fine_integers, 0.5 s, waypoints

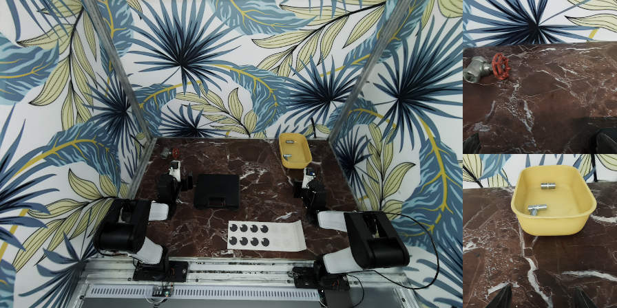R 378 -281 99, 92 -1 -39, -2 -100 -2, 51. L 390 293 112, 95 -2 -32, -3 -100 -2, 93. Camera -145 32 870, 66 2 -75, 4 -100 1
37849,-28133,9929,-26096,463,-17370,5114,39033,29273,11151,-25469,593,-18359,9260

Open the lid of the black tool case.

28373,-16505,12929,-26593,-8208,-19126,4800,34198,25075,13151,-29146,333,-11778,9260
